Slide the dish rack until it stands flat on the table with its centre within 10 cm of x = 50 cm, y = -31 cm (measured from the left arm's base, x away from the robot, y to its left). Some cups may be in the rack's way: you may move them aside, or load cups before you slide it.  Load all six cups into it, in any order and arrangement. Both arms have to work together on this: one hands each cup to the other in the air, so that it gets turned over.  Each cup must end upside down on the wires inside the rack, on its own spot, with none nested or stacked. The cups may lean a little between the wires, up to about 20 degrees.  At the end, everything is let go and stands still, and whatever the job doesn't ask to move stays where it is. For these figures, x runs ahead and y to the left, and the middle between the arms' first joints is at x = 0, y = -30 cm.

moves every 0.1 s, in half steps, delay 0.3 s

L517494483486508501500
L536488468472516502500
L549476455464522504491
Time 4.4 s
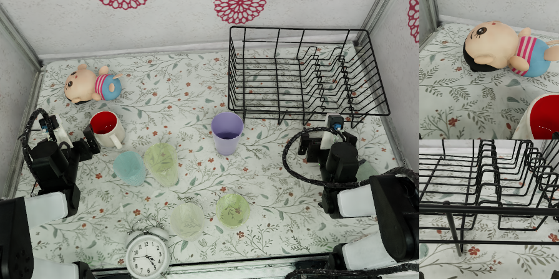C562 R576691359509533594599493492093 L401684357481533592597493523093

L561472453458528504491
L565484450452530503486
L565500442444530501491
L566506434442530501486
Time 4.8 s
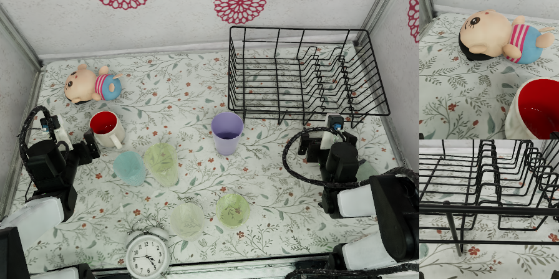C562 R576691359509533594599493492093 L406680352486543589598496517085

L564502432442530503491
L564496430444532503486
L564490428444532503491
L560488427448528501486
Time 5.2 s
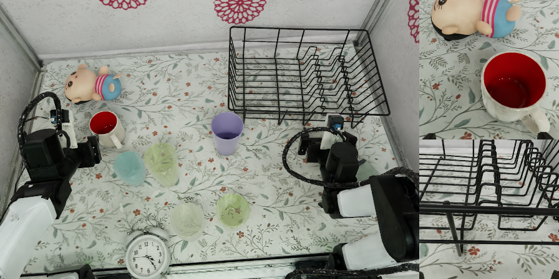C562 R576691359509533594599493492093 L415678345496563577600500504068

L552490431454526501491
L544496438458520500495
L527504451468514500500
L524500461474512501491
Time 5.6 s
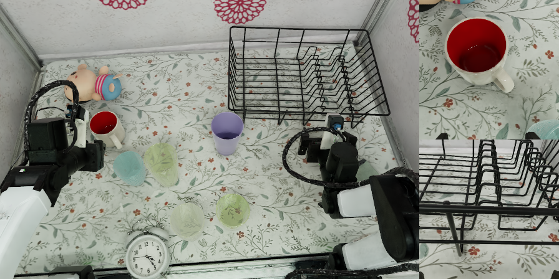C562 R576691359509533594599493492093 L424674338505579562600502490051

L522496465478512499491
L524488473482512499495
L521486477484512499500
L521488477484510499500
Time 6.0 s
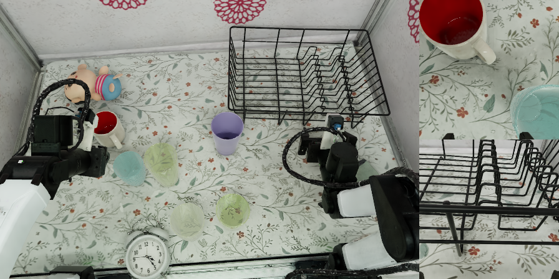C562 R576691359509533594599493492093 L427675332507587549599501485042

L521488477484510499500
L521488479486510499500
L517488481488508497500
L511490485492506498500
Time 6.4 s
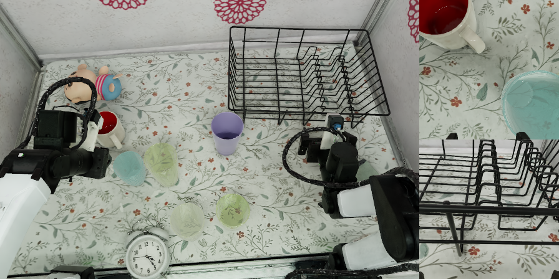C562 R576691359509533594599493492093 L430674330509590543598500481042

L509492488494504498500
L508492492496504498500
L508490494
L508490496
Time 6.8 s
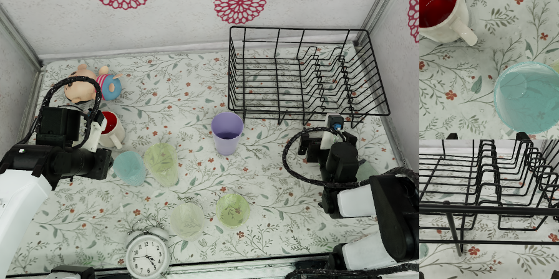C562 R576691359509533594599493492093 L431673328509591540598499479042

L508492496
L504496498
hold
hold
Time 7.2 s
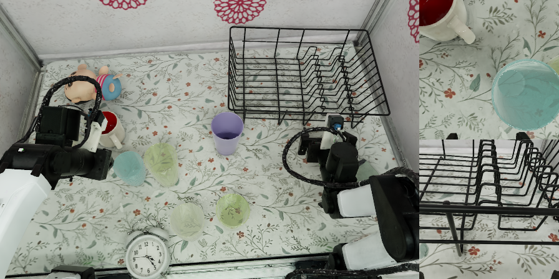C562 R576691359509533594599493492093 L431672328510591539598499478042

hold
hold
L505522518
L512546533
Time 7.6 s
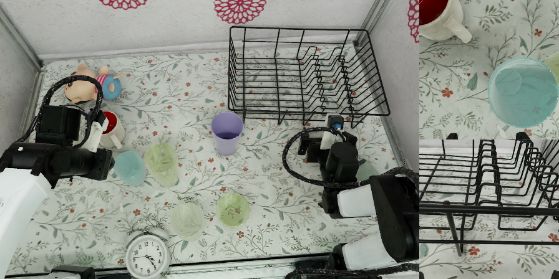C562 R576691359509533594599493492093 L432672327511592538597498477042

L516556539
L512562535
L506556528
L503548526504494500500
L501544522504494500500
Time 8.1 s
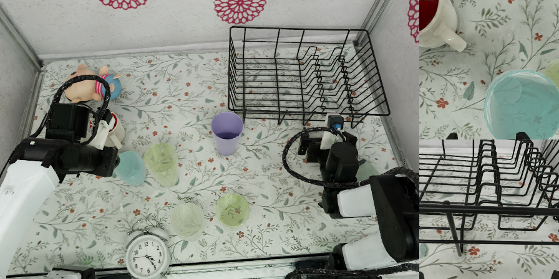C562 R576691359509533594599493492093 L434679331512592537597498475042

L499538516504494500500
L499534512
L499532510
L500532508
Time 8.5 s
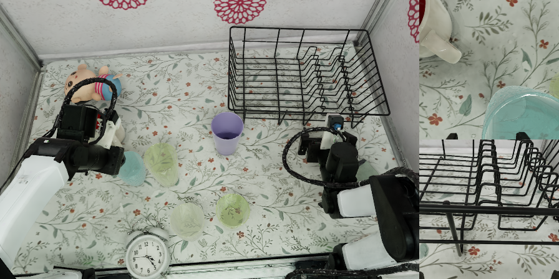C562 R576691359509533594599493492093 L435685335512592538597497475042

L498532506
L498532504
L496528502
L496522498
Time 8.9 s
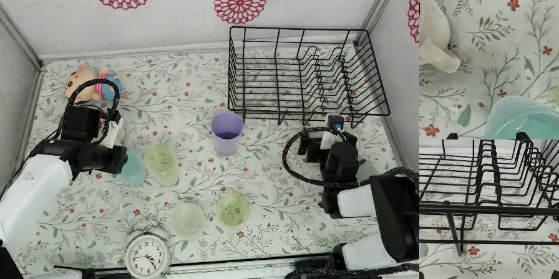C562 R576691359509533594599493492093 L435687337513591539597497475042

L496518496
L494518494
L494518494
L494518494
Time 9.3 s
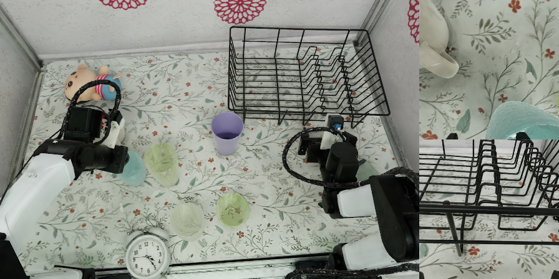C562 R576691359509533594599493492093 L436688338513591539597497475042

L494514494
L496508498
hold
hold
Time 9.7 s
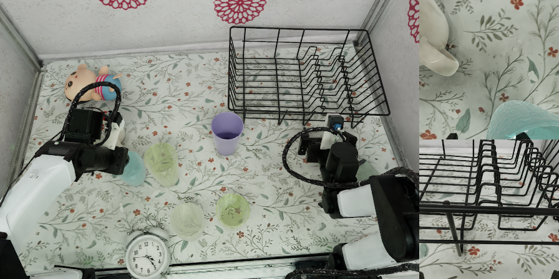C562 R576691359509533594599493492093 L435690337512592539597498477042

hold
hold
hold
L502500498498502500460
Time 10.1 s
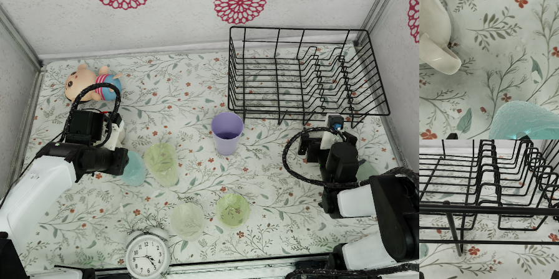C562 R576691359509533594599493492093 L435690337511591539597498478042

L502500498498502500460
L500500498498502500479
L500500498500502500493
L500500498500502500493
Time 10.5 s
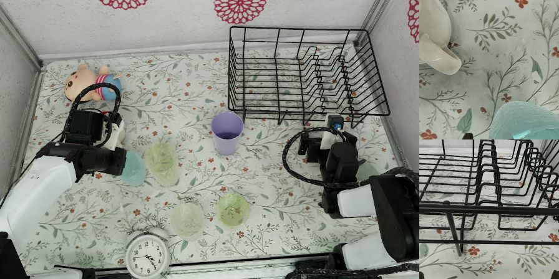C562 R576691359509533594599493492093 L435690337511591539597498478007

L500500498500502500493
R510482493500500504500 L489472509
R521466487499498510500 L479444519
R513456481499498518500 L479416521
R495460478499496524500 L483394525
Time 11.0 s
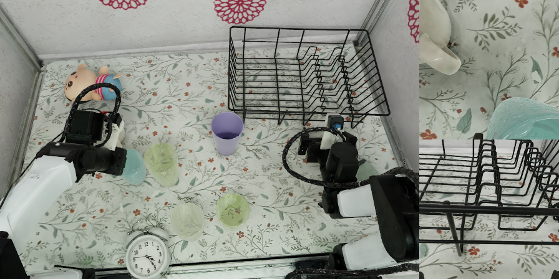C562 R576692359510534594599493492093 L435690337511592539597498477007

R477482477493492526500 L489402511
R473494476488492529500 L494408500
R471490476488494531500 L494410494496500496493
R469484478490494531500 L496408494496500494493
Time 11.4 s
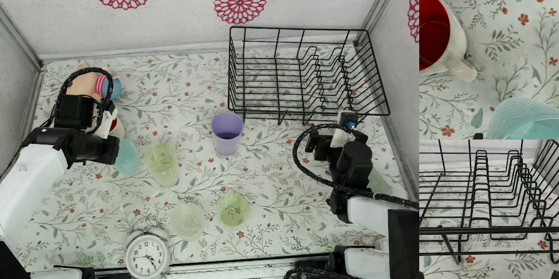C562 R578682356506531595600501493093 L432677341510591540597499477007

R459476478492494536500 L500406494497498488493
R449472475492492540500 L504406492495498482493
R457478480494494534500 L505430490495498484493
R455476477492496536500 L515440489494496474493
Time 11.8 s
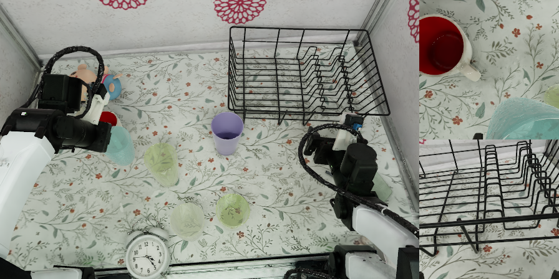C562 R574680352500534594599515495093 L432664342512591540597498477007

R449474475492496540500 L527448488494496466493
R440462470493494544500 L543454490493494454493
R440454468495494548500 L556458495497492448493
R442458467493496550500 L570470494497490442493
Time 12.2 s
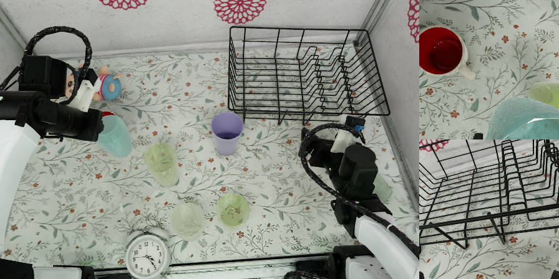C562 R567677348490536593595531498093 L433654341519591538597488478007

R442460467491496550500 L578478496497490440493
R442460467489496549500 L586482497498490438493
R444456469491498550500 L590476499502490436493
R446454469491500548500 L594466501506490434493
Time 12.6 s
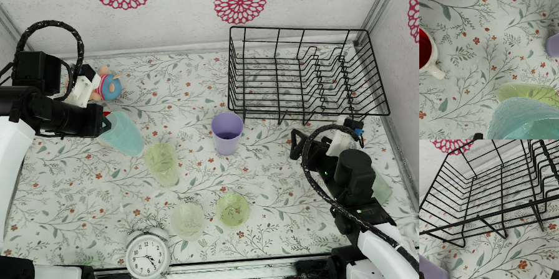C562 R556671343477533591586552502093 L440653341538586535593466484007

R448454469493500548500 L594460503508490434493
R452450471493502548500 L594458505508490434493
R456450471493504548500 L594454509510490432493
R455444473495504548500 L592452509510490432493
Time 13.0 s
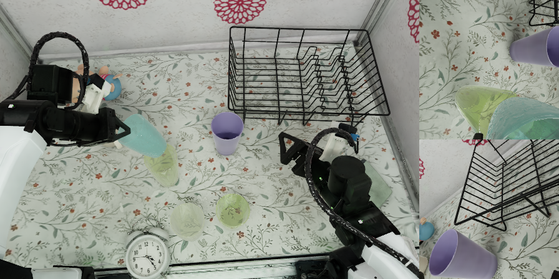C562 R545665336464530588571570505093 L452656339556576534582443493007

R455440473497506550500 L590448511510490432493
R457438476497506550500 L589442513512492433493
R457434476497508552500 L587438513514492433493
R459426478501508554500 L587434513516492431493
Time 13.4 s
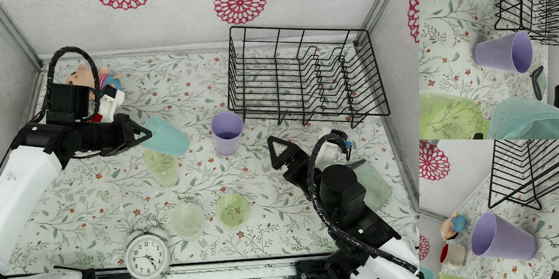C562 R535660330454526585554584504093 L464659338571560536564423501007

R457418480503508556500 L585430513516490431493
R461422484503510554500 L577422514518492433493
R467426488501510548500 L567416516520492439493
R476432493503510544500 L553422521519490447493
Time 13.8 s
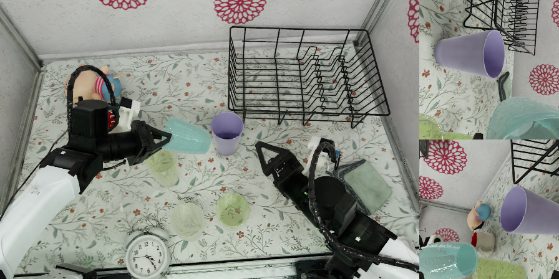C562 R526656324446520582535594501093 L477662337582542540542410508007

R492440502504512534500 L533430520518490461493
R494444502504510530500 L525436515518492465493
R494450500504508526500 L519438513518492469493
R488450497505506524500 L522448509518494471493
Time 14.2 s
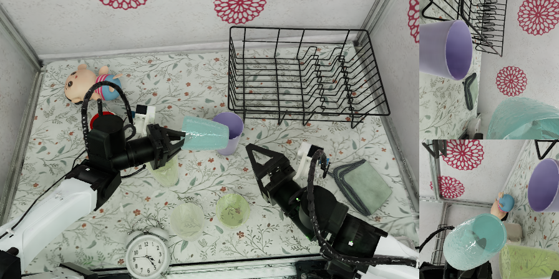C562 R519651321444512582519598498093 L487659338588523542521403509007

R490452497505506522500 L520454507515494475493
R492454498505506522500 L518454507515494475493
R492454498505506522500 L516452507515494477493
R492456498505504522500 L516452505515494477493
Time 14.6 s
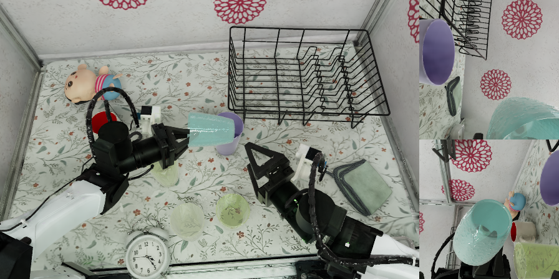C562 R517649320443509582512599497093 L490658339588515545512401509007

R494460500505504518500 L512454505515494479493
R500462502505506514500 L506456504515496483493
R502466502505506512500 L500456504515496487493
R504468504505506510500 L498456504515498489493
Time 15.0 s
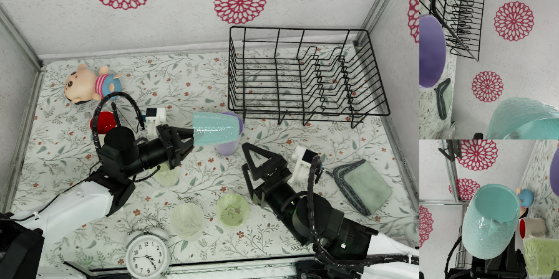C562 R515647319443505582505600497093 L493657339588509547506401509007

R504470504504504508500 L498458502515498489493
R504472504504504508500 L498460502515498489493
R504476502504504506500 L498462502515498491493
R502484502 L498472500510498495493
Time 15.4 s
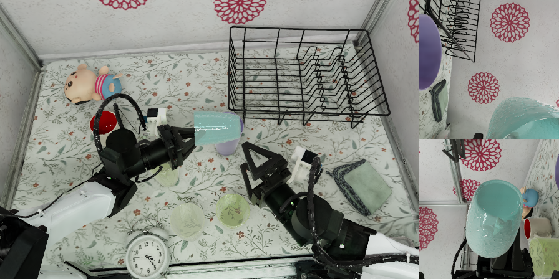C562 R515646319443504582503600498093 L493656339588507547503400508007

R502494500 L498482500508500496493
L498488500
L500492498
L500496498
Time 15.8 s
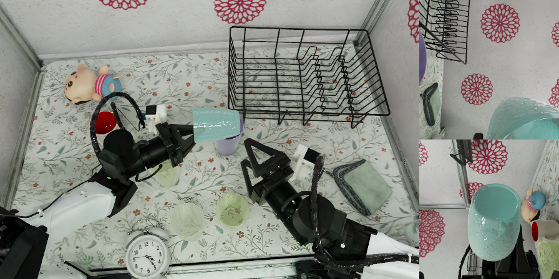C562 R516643319445500584500600499093 L493653340587501548500400503007

hold
hold
hold
R490498529
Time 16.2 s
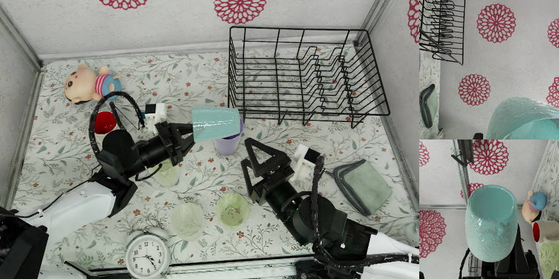C562 R516643319445500584500600499093 L493652340587500548499400502007

R483494557
R476490575
R475488547502492500500
R468486530504488504500
R469486524506488506500
R468488532504492504500
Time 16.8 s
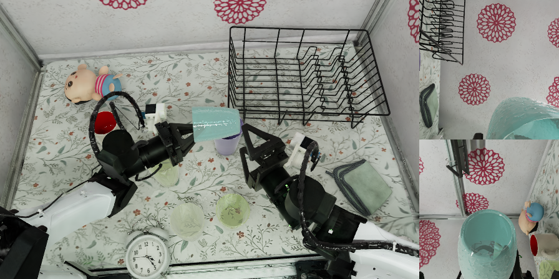C562 R514645330449505586504600496093 L493652339588500548499400502007

R472492530504494504500
R477496523504494502500
R483484517506494506500
R487484517506496504500
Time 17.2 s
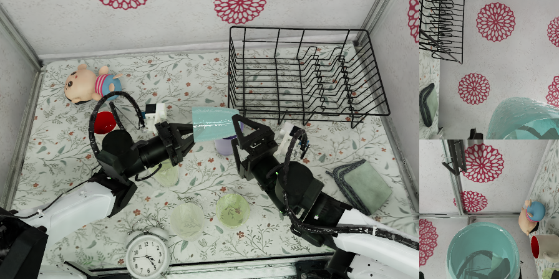C562 R509646335447506584504600496093 L493651339588500548499400502007

R487488515504496504500
R487492515
R487494515
R491494514
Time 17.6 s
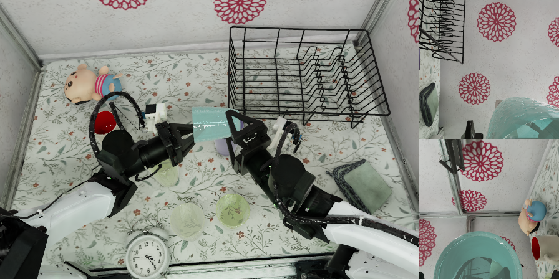C562 R507645337446504584502600497093 L493652339588501548499400502007

R494492508
R498492504
R498492502
R498494502
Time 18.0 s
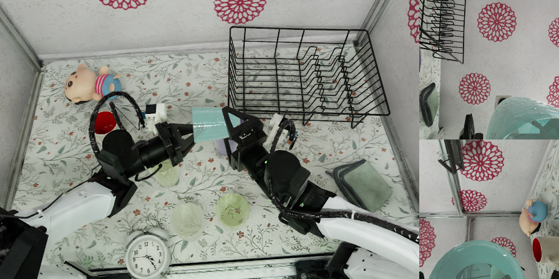C562 R506645339446504584502600497093 L493652339588501548500400502007

R498494502
R500496502
R500496502
hold
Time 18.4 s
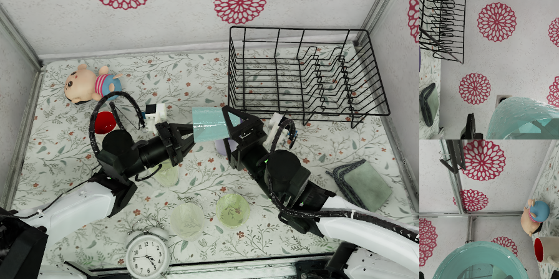C562 R506645339445503584501600498093 L493652339588501548500400502007

hold
hold
hold
hold
